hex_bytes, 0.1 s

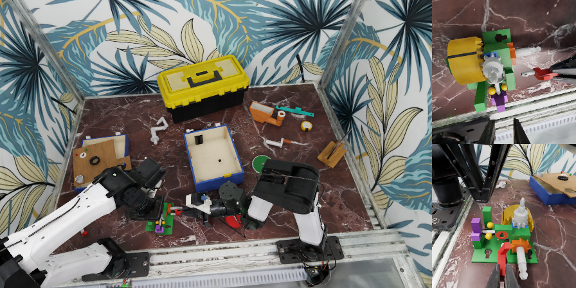R -114 815 267, -97 23 -4, -4 0 100, 7. L -197 767 241, 15 99 -1, 99 -15 -8, 21. Camera 882, -1 84 55, 100 1 0

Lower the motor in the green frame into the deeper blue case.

800800800800800800FFF7F57EE7FC8288017ECC97
